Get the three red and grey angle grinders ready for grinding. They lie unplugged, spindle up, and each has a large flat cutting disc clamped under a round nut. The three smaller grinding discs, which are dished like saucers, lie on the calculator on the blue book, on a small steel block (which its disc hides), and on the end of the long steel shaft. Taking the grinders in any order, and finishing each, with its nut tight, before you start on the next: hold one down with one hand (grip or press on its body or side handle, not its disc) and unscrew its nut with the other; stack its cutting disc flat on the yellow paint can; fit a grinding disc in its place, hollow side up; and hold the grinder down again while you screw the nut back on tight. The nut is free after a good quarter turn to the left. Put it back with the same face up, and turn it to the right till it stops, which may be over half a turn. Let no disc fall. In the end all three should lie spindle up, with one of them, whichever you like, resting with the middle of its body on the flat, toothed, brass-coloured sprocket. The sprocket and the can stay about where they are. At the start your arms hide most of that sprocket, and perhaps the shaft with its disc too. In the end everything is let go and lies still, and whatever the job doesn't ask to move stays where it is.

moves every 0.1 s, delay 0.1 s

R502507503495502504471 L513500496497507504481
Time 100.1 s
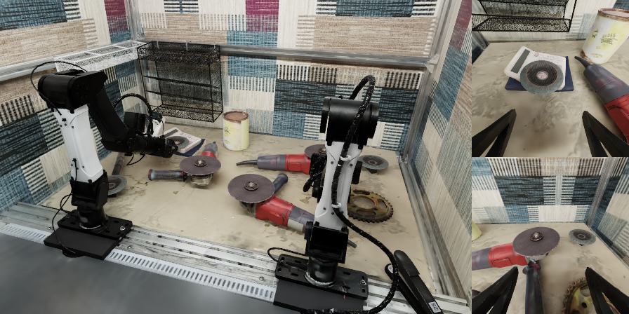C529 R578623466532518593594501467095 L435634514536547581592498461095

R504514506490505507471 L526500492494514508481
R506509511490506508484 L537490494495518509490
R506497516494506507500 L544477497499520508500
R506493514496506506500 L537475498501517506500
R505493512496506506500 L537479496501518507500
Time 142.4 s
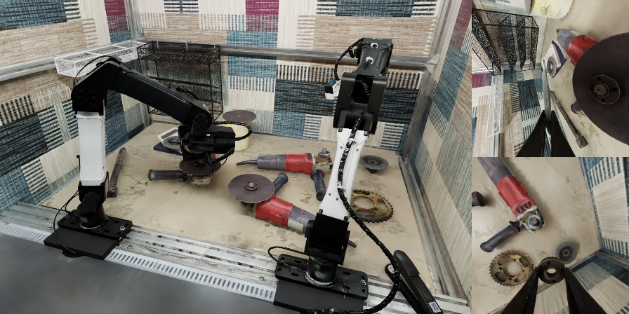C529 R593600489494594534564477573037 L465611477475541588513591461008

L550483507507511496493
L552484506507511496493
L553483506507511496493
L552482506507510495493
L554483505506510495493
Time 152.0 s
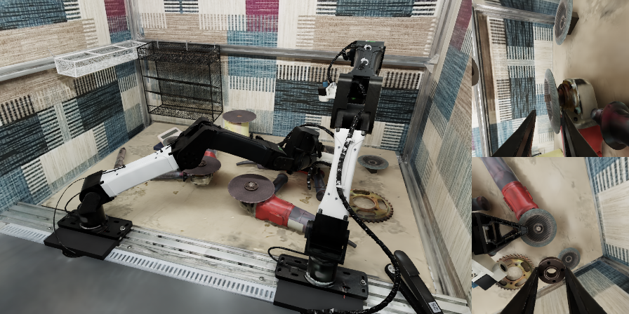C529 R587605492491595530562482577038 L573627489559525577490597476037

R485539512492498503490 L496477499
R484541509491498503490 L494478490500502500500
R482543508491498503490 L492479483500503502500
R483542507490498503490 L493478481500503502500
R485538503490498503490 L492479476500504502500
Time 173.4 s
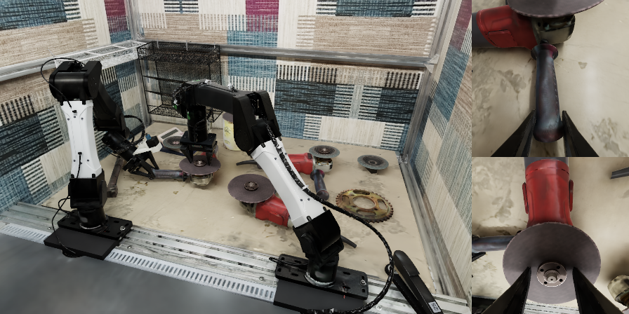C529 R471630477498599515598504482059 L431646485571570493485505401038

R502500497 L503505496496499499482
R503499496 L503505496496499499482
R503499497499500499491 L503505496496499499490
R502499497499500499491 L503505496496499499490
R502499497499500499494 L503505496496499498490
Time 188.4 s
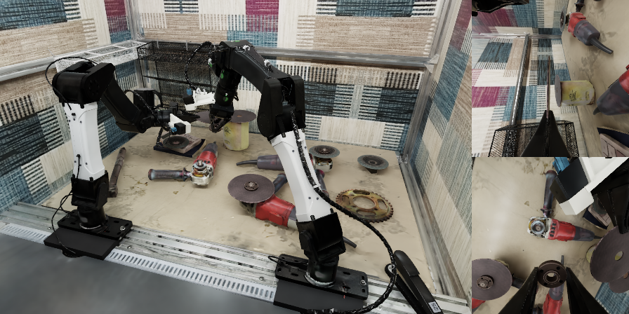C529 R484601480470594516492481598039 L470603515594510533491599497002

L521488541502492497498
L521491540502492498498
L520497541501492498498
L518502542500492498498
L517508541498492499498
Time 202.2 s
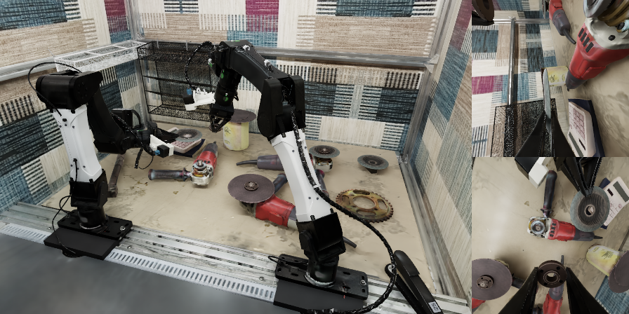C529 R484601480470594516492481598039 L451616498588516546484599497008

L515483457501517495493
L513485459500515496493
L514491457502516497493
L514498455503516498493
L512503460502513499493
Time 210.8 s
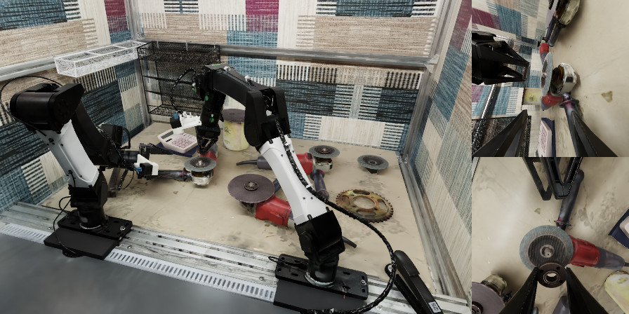C529 R473619477473596501481494598039 L447628473592527529483592465062

R502495500 L490508505479492504500
R502495500 L490508504479492504500
R502495500 L489507503478492504500
R501495500 L488508503477492505500
R501495501 L487508503477492505500
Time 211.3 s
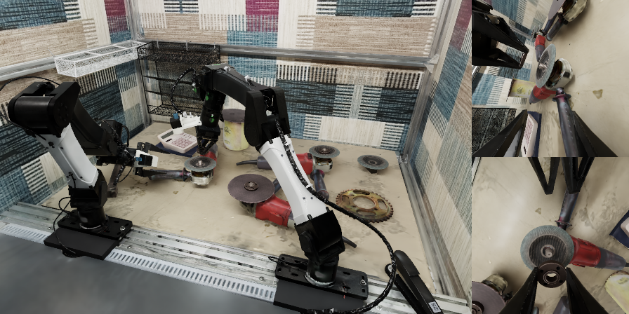C529 R473619476473596500480494598039 L444629475588537529484582444062

R501495501 L486509502476492505500
R501495501 L486510501474492505500
R500495500 L485510499473492506500
R500496500 L485510498473493506500
R500496500 L484508496473493506500
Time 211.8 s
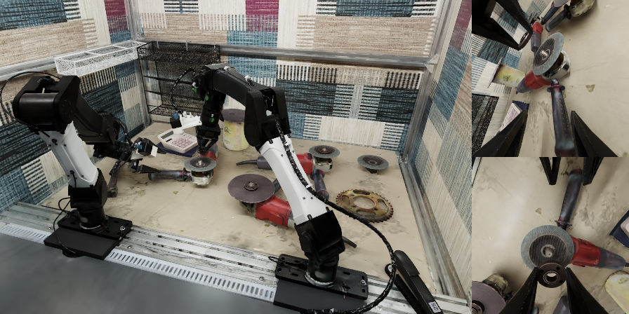C529 R473619476473596500480494598039 L439630477583549526486564424062

R500496500 L484508495473493506500
R500497500 L483506494473493507500
R500498500 L482505494474494507500
L479505498474493507500
L478507501474493507500
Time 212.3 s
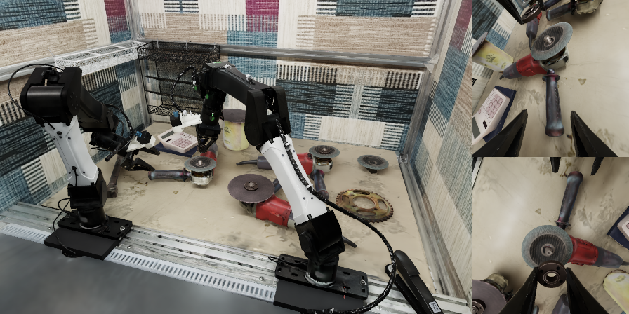C529 R473617476472596501481493598039 L433630480578560519491540409062

R500503500 L479508503478495506500
R500503501 L483508502481496505500
R500503500 L486507501485497504500
R500503501 L490506498488498503500
R500503500 L492505499491499502500
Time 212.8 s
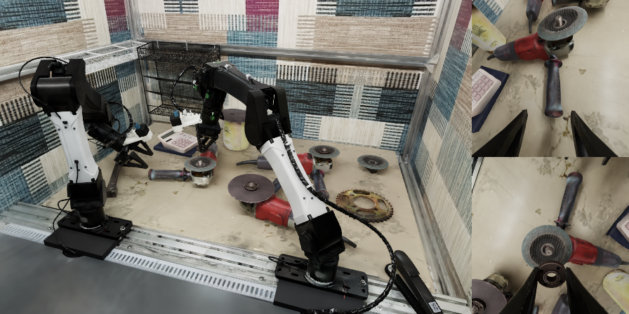C529 R473617476472596501481493598039 L427632484573567512495523403062

R500503500 L493505500492499501500
R500503500 L493505501493499501500
R500503500 L496505502496500501500
R500503500 L500505501497502501500
R500502500 L501505501498502501500
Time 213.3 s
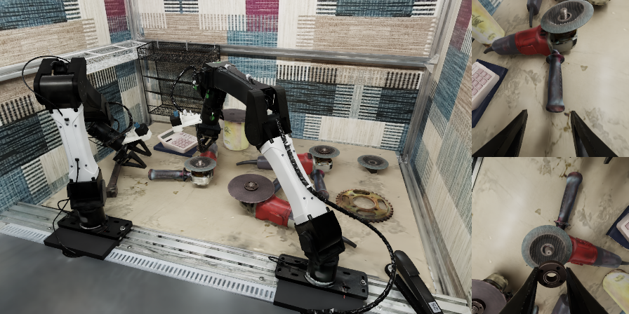C529 R473617476472596501481493598039 L426633485572568511496519402062

R500502500 L501504501
R500502500 L500503500
R500502500 L501502499
R500502500 L500502498497502500500
L500502498497502500500
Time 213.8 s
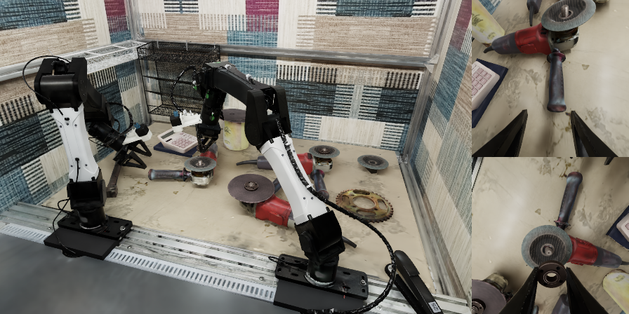C529 R473617476472596501481493598039 L426634486572569511496520402062

L500502497
L501501496
L501500496
L501500498
hold
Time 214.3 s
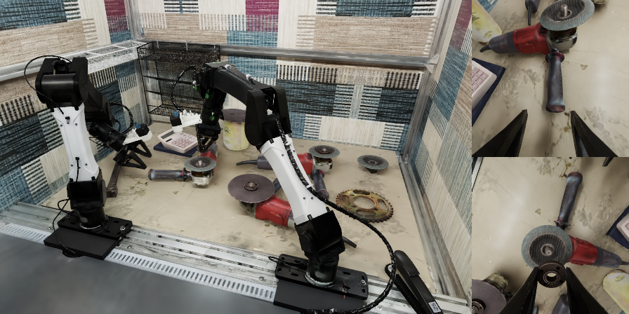C529 R473617476472596501481493598039 L426634486572569508495517402062

hold
hold
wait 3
R497507501 L505511499497501499500
R493512502499499499490 L510522498493503499500
R491519502498498498490 L514530498490505499500
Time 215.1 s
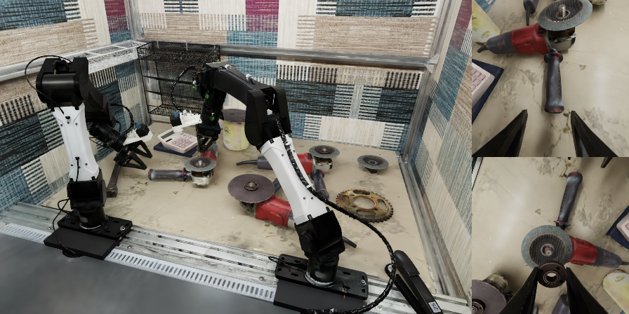C529 R473618477472596501481493598039 L427637485572569504492514401062

R490524501497498498490 L514531499489505499500
R494520497497498497490 L511525502492503499500
R497513493497498497490 L509521503494502499500
R498507494 L506512502496501499500
R499506495 L503506502
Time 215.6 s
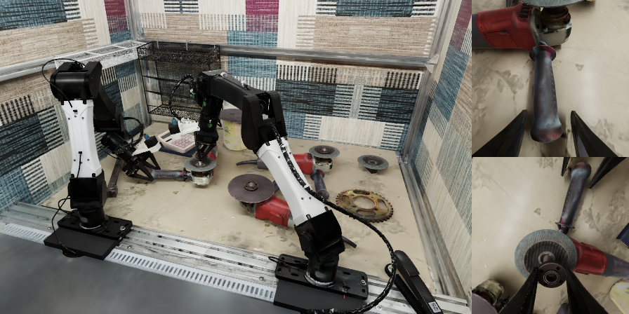C529 R472625477475597498480497598039 L432647484573567489485501401062

R499505496 L501501502
R498503497
R498503497 L501500500499498500460
R498503497 L501500500499498500460
R498503497 L501500500499498500475
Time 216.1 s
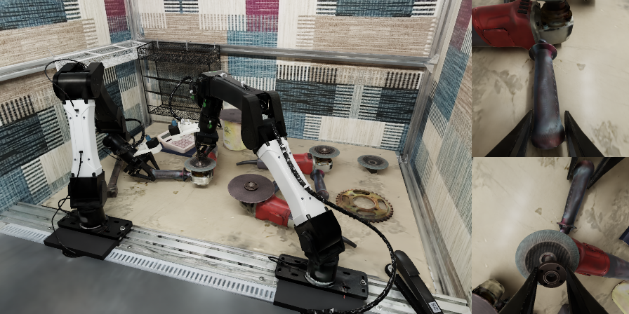C529 R471625476475597497479498598039 L432648484573567489485501401038

R499503498 L500500500499499500482
R501502499 L500500500499499500482
R502502500 L501500499499499500482
R502515500498500498490
R502529499495500496490
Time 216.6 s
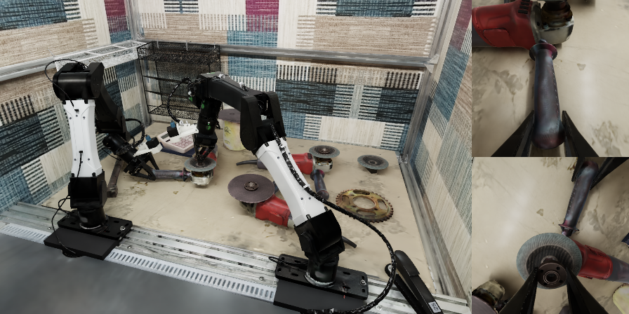C529 R471626476476597496478499598039 L432648484573567489485501401038

R502531499494500496490
R501527500495500497490
R503523499496501497490
R502522501497501497490
R500522503497501497490
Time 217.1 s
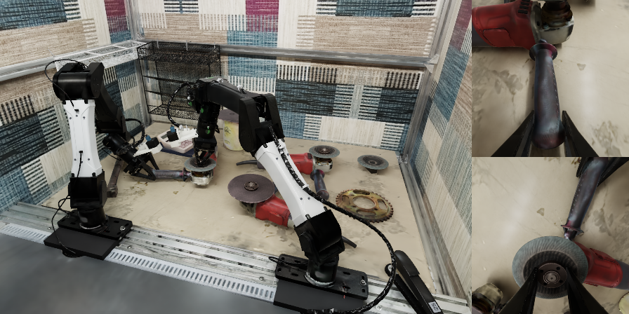C529 R471630475477597494478501598039 L432648484573567489485501401038

R504517502498505496490 L499502499
R508512502500510495490 L498504499
R509516501499514494490 L498505498
R510520500498517493490 L497506498
R509522500497519492490 L497506498
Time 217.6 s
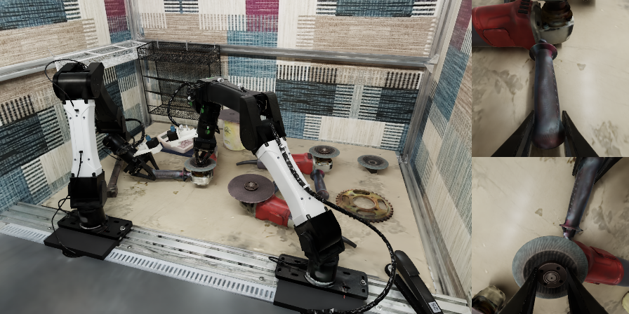C529 R471630475476597496486501599039 L432648484573567489485501401038

R511524498496520491490 L497506498
R511524498496521491490 L498506497
R511524497496522492490 L498506497
R511524497495524492490 L498506497
R511524496495525492490 L498506497
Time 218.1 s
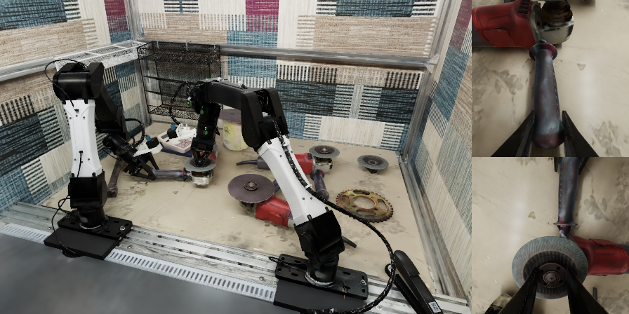C529 R471630476477597500508502600039 L432648484573567489485501401038

R511523497495527492490 L498507497
R512523496495527492490 L498507497
R512523495495527492490 L498507497
R512522495495526492490 L498507497
R512522495494525492490 L497507497
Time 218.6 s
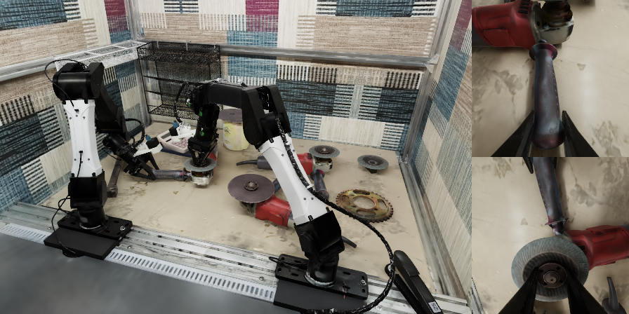C529 R471630476478598505537503593039 L432648484573567489485501401038

R512522494494524492490 L497507497
R512521494494524493490 L497507497
R512521494495524493490 L497507497
R512521494495526492490 L497507497
R512521494495528492490 L497507497
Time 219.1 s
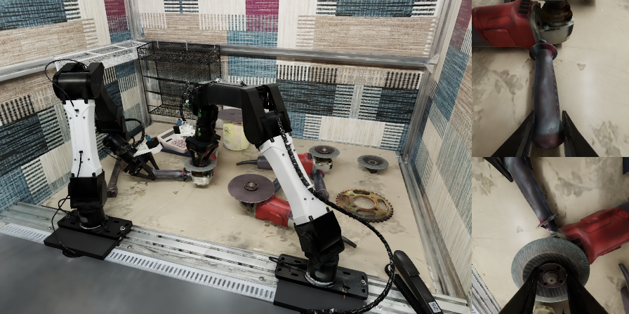C529 R471631476481598508559505580039 L432648484573567489485501401038

R512521493495529492490 L497508497
R512521493495530492490 L497508497
R512529492493530490490 L497508497
R513538490491530488490 L497508497
R513537490491530488490 L497508497
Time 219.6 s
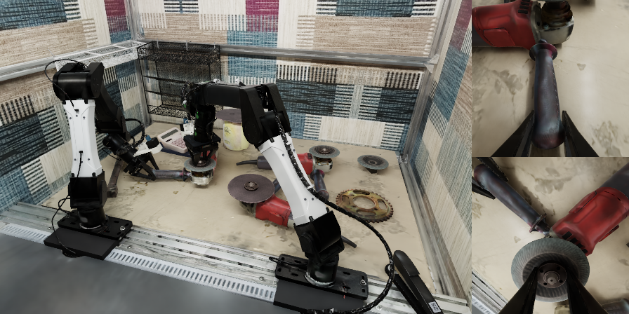C529 R471631476485598512582505557039 L432648484573567489485501401038

R513537490491531489490 L497508497
R513536490491531489490 L497508497
R512536490492530489490 L497508497
R512536489492530489490 L497508497
R512536490492530489490 L497508497
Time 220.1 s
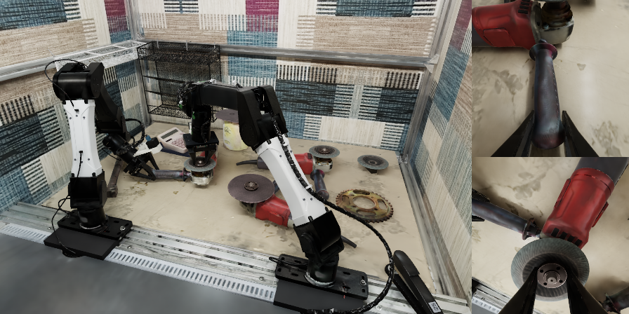C529 R471631477492599514596504527039 L432648484573567489485501401038

R512536490492528490490 L497508496
R511536489492525490490 L497509496
R511536489492523490490 L496509496
R511536489492522490490 L496509497
R511536489492522490490 L496509497
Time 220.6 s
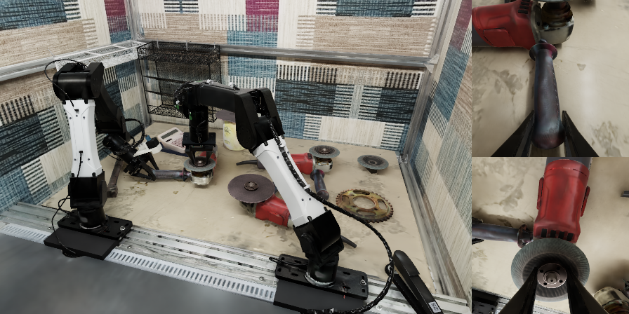C529 R472631477496599515600504500039 L432648484573567489485501401038

R511536489492523490490 L496509497
R511536489492522490490 L496509497
R510536489492520490490 L496509496
R510536489492519490490 L496509496
R500500500500500500490 L500500500
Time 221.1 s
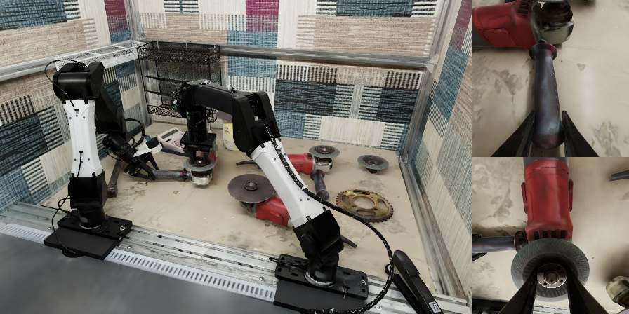C529 R472630477500599514599502484039 L432648484573567489485501401038

hold
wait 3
R501502500500505500490
R501501500500509501490
R501501500500513502514
R501501500499516502514
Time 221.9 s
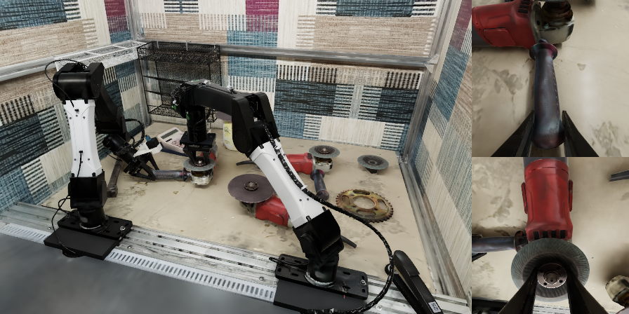C529 R472630477500599514599502484039 L432648484573567489485500401038

R501501500499519503513 L499500500500500500526
R501503500499517502500 L499500500500500500526
R505501501499513502508 L499500500501500500520
R510498501499510501508
R507486502501503503506 L494492496503499500500
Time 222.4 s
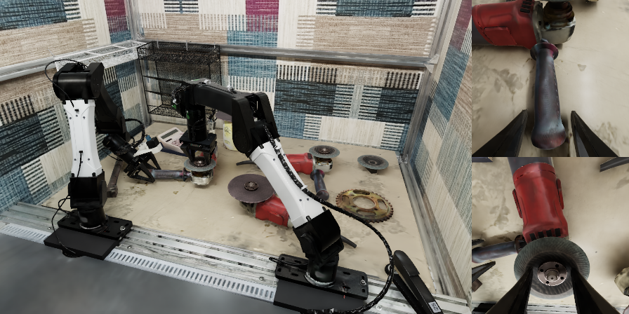C529 R472629477500599515595505468058 L432648484573567489487499401062

R503475502503498506500 L488483491504496500500
R512472501502493507518 L480471491506492502500
R523469501501489508517 L477462493508489504500
R522472503501491507509 L483471495506492504500
R528472506502490508500 L498482493500497506500
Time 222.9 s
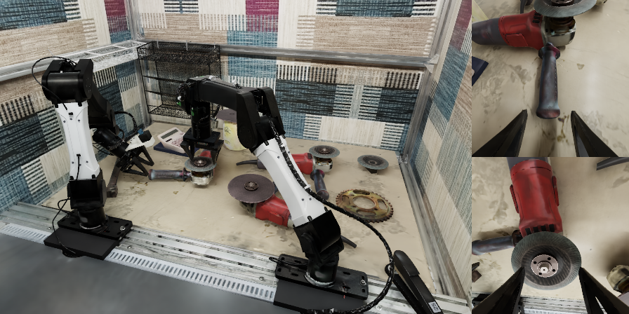C529 R477626475497599510596506474076 L425637485572569504497509400062

R530472505503487509500 L511492490494500509500
R526474501502488508500 L511495492493500508500
R527471501504487510500 L516488495496501510500
R530472501505486511500 L519482499497500512500
R524478498504488509500 L516484500499500510500
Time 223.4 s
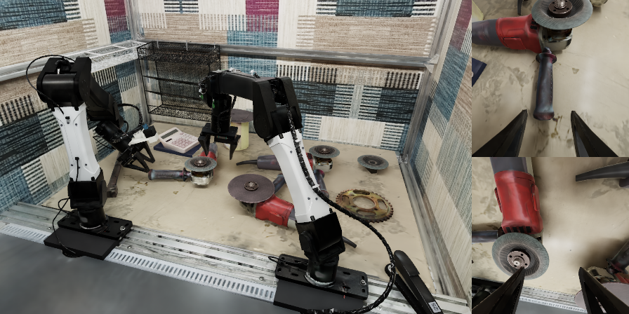C529 R490624474490599505598511486076 L431635482565576497495501400062

R528479500505488509500 L519482499499500511500
R529481500506486510500 L519482497498498512500
R523484497505488508500 L515484499499498511500
R527483497506487509500 L520481498501498511500
R530484498507487509500 L521481496500497511500
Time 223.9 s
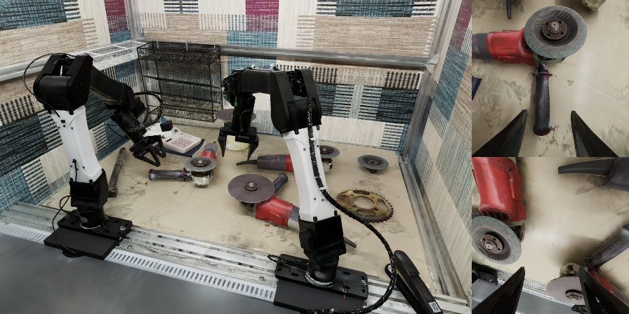C529 R502622472483599501599517498076 L440629480555583493493497400062

R523486497506489508500 L516484498501497509500
R527488497507489508500 L520482497502497509500
R529490497508487509500 L523481496502495510500
R522491496507489508500 L519483498503496509500
R526490497508489508500 L524483497503496509500
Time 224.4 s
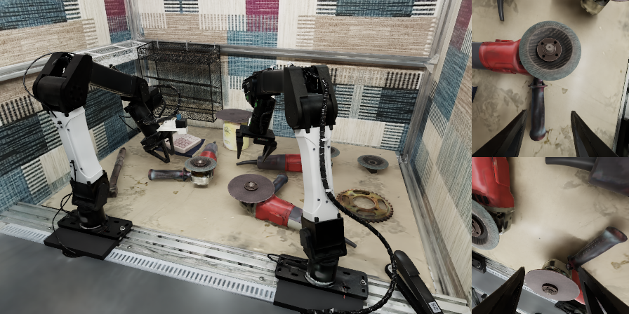C529 R515624468477597498597523509076 L451625476545589490492493401062

R529491497509488508500 L525485496503495510500
R522491496508490507500 L520487499503496508500
R525492496509490507500 L525491496502496509500
R527493496510489508500 L527496495501494511500
R521493495508491507500 L523497497502495509500
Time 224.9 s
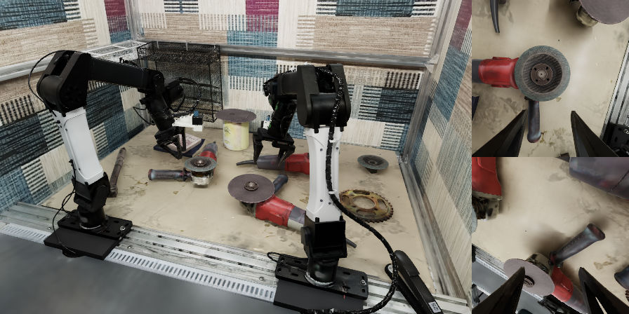C529 R526625465472596498594528520076 L460621473534593491496491400062

R524492494509491507500 L527497493503495509500
R525493494510490507500 L528497493503493510500
R520493492509491507500 L525498496504494509500
R522493492510491507500 L529498492504495509500
R522493491511491507500 L528498490505493510500
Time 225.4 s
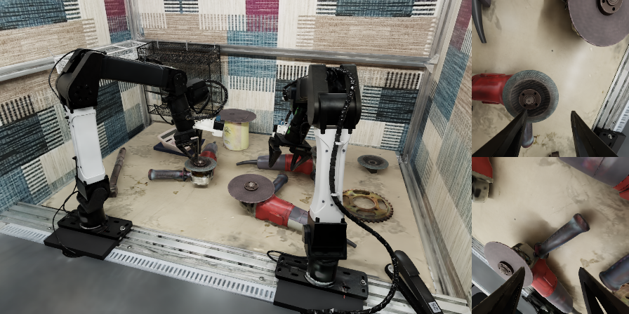C529 R537627462467594499590532528076 L472621466523597490498491400062

R518493490510492506500 L526497493505494508500
R519493489510492506500 L530497488506494508500
R517493488511491506500 L529497487506493508500
R515493487510491506500 L528497489507493507500
R516493485511491506500 L531498486507494507500
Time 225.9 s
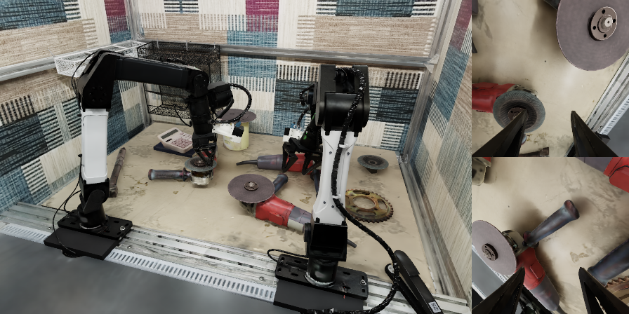C529 R546628456462593501586534537076 L484620459513599494503494400062

R514493484511491506500 L531499485508494507500
R512493483511491506500 L529499487508494506500
R511493480510491505500 L530501485508494505500
R510493478510491506500 L530502484508494505500
R507493479509492505500 L527502488508495504500
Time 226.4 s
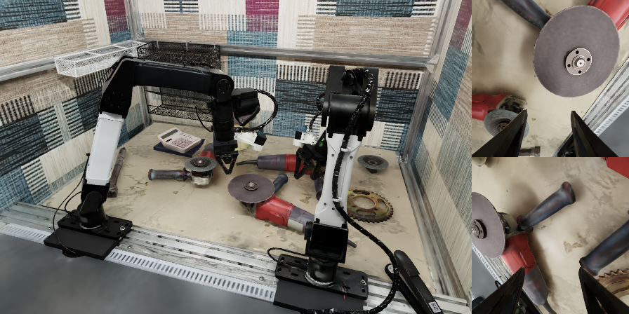C529 R553629449458591505581534548076 L497621450505600499507499400062

R506494474509491506500 L529502485508496502500
R504494470510490506500 L529500484508497500500
R501494474508492506500 L524498489507497499500
R500494472509491506500 L523493490505499496500
R499495470510490506500 L521488492504499494500
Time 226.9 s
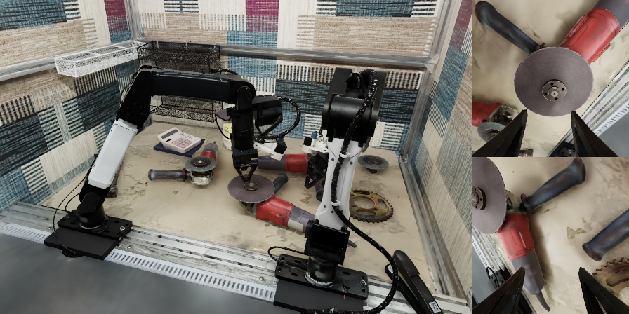C529 R558629440455589508575533557076 L508622442504600504509503400062

R499497464510490506500 L517489497504499494500
R499497463511490505500 L512492499504500495500
R497497466512489505500 L506498501503500497500
R496498466512489504500 L504499503503500498500
R495498468512490504500 L504499504503500498500
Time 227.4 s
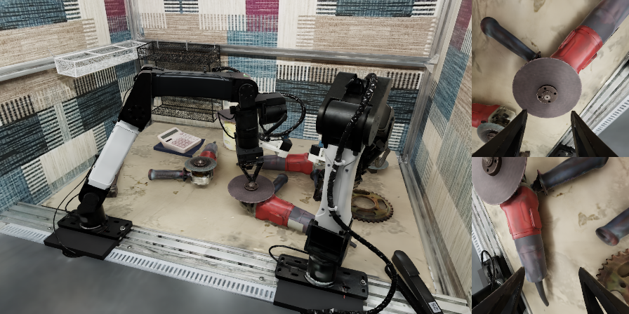C529 R561631427452587513568528568076 L511620441507600504510503401062

R494497471511492503500 L504499504503500498500
R493496478510494503500 L504499503503500498500
R492497482508496503500 L504499503503500498500
R492497485507497504500 L502499501
R491497486505499504500
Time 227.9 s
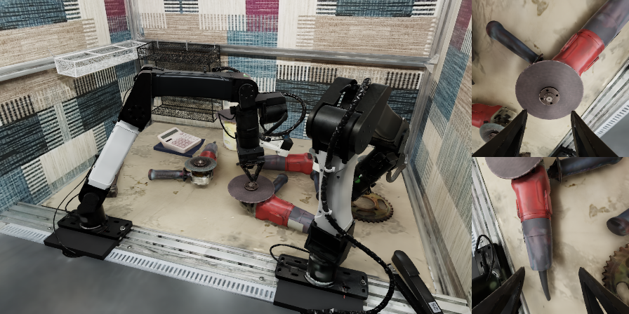C529 R562632418451586518563520575076 L512619442509599507510506401062

R491497489504500504500
R493496491504500503500
R496495492504501501500 L500497500
R497497494503500501500 L500497500
R496500496501498501500 L500497500
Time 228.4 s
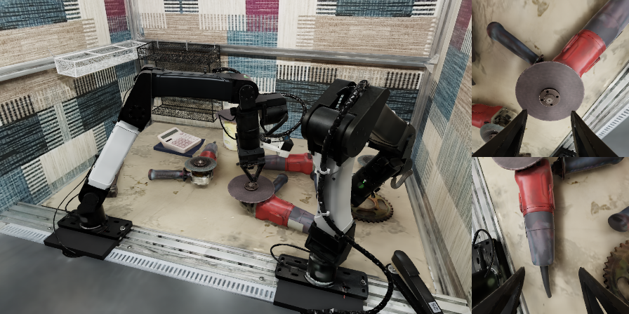C529 R563632416453586522563515576076 L512620441509599507510506401062

R494501497 L500498500
R494501497 L500498500
R495501497 L500498500
R495500497 L500498500
R495500497 L500498500
R495500497 L500498500
R496500497 L500498500
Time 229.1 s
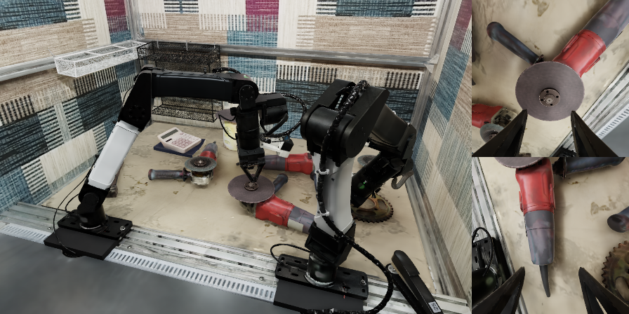C529 R563632416453585521562515577076 L512620441509599507510506401062

R497499498 L500498500
R498499498 L500498500
R498499499 L500498500
R498499499 L500498500
R498499500
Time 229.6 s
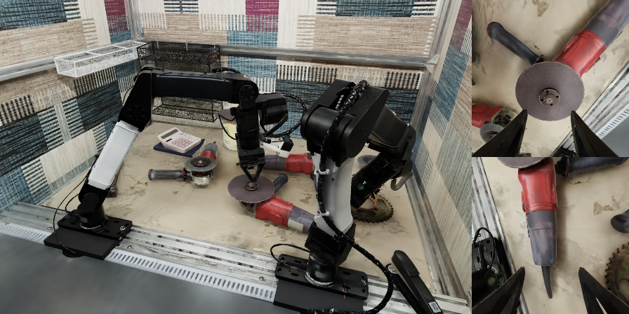C529 R562632415452585520561516577076 L512620441509599507510506401062

hold
hold
hold
hold
hold
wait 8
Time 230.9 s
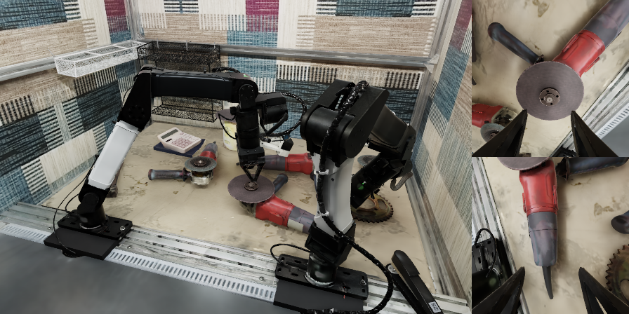C529 R562632415451585521561516577076 L512619441509599507510507401062

R497505499500495500500 L499505502500500502500
R494511498499491500500 L499509504499499503500
R492516497499487500500 L499514505499499504500
R493519497499484500500 L498519506499499505500
R493523500501490498500 L498526505499499507500
R492526502503496497500 L498533506498499509500
R492527502503499497500 L498536505498499509500
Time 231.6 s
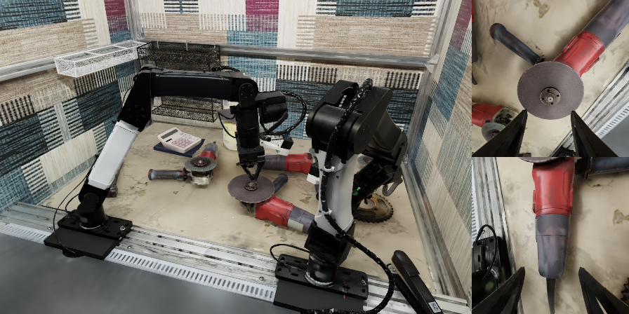C529 R556639413446583513550520584076 L512620442509599507510506401062

R496525505502501497500 L498537504498499510500
R503518507502501496500 L498532503498499508500
R507512505501500495500 L498528502499500507500
R508507504500500496500 L499524499499500506500
R506505503 L499523496499501506500
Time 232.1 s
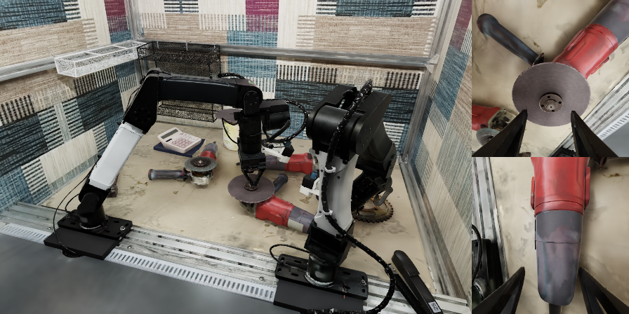C529 R554644413448584514551517584076 L512624442505600507510506401062

R505505501499500498462 L499523497499501506495
R505504501499499498462 L499523499499501506495
R504504501499499498479 L499523499499501506500
R503503499498499499491 L499522499499501506500
R503503499498499499491 L499521499499500506500
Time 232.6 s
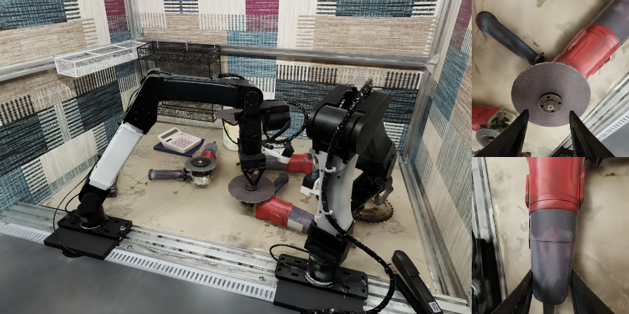C529 R555645414448584515551516584047 L512625442504600507510506401058

R503503499498499499491 L499521499499501505500
R503503499 L498518499499501505491
R503503499 L498512499499500503491
R503503499 L498506499499500502495
R503503499 L498503499
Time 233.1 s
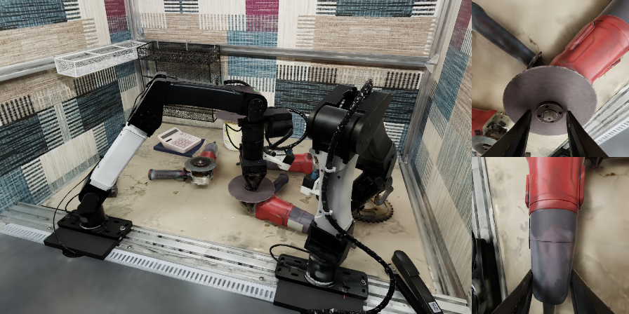C529 R555645414448584515551516584048 L512629442500600506510506401050

R503503499 L498502499
R503503499 L499502499
R503503499 L498502499500500501460
R503503499 L499502499500500501460
R503503499 L499502500500500501468
R503503499 L499502501500500501480
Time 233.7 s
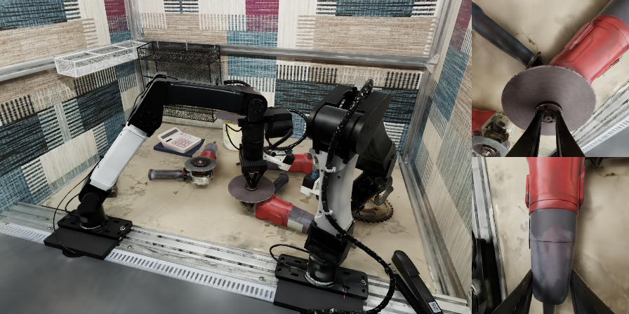C529 R555645414448584515551516584048 L512629442500600505510505401020

R503503499 L499502500500500500480
R503503499 L499502500500500500480
R503504498 L499502500500478499490
R504505498 L498502500499456498490
R505506497 L498501500499436497490
R505506497 L498501500499426496490
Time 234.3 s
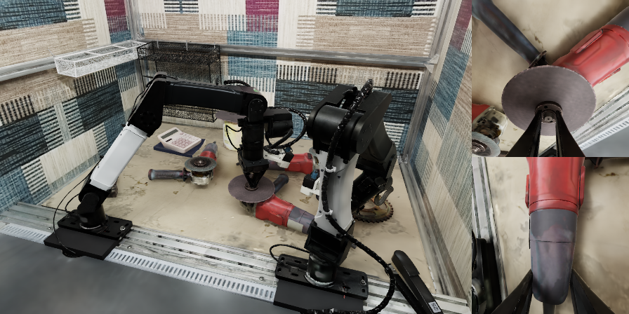C529 R555645414448584515551517584048 L512629442501600506537505407020

R505507497 L498501500498421496490
R505507497498499498490 L498501499498418495490
R505507497498499498490 L499501499498417495490
R505507496498499497490 L499501499498416495490
R505508496498499497490 L499500498498416495490
